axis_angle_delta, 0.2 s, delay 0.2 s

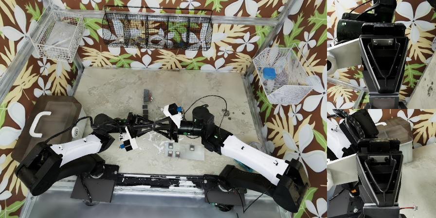R 142 28 280, 5 98 -18, 97 -9 -24, 28. L 147 52 276, 4 -98 18, -25 -18 -95, 22. Camera -169 -16 926, 52 3 -85, 9 -100 2

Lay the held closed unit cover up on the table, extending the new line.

right position: -0.8 -0.2 -0.6; rotation: -0.17 0.44 0.88 2.4; gripper: 1.5
left position: -0.7 -0.8 -0.3; rotation: 0.19 0.28 -0.94 2.1; gripper: 0.9
